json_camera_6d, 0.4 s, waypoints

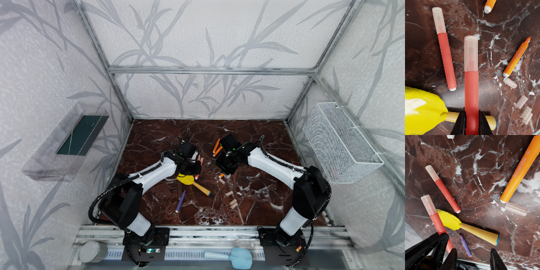R 82 171 845, -41 46 79, 75 67 0, 38. L -25 189 872, 41 36 84, 91 -9 -40, 14. Camera 884, 1 -63 -78
{"right": {"position": [0.082, 0.171, 0.845], "rotation": [0.524, -0.584, 0.619, 0.745, 0.667, -0.002], "gripper": 0.038}, "left": {"position": [-0.025, 0.189, 0.872], "rotation": [0.069, -0.927, 0.368, 0.911, -0.092, -0.401], "gripper": 0.014}}

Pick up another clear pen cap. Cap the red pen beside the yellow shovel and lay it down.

{"right": {"position": [0.112, 0.212, 0.835], "rotation": [0.684, -0.495, 0.535, 0.683, 0.692, -0.233], "gripper": 0.038}, "left": {"position": [-0.062, 0.169, 0.919], "rotation": [0.031, -0.953, 0.303, 0.985, -0.022, -0.170], "gripper": 0.000}}
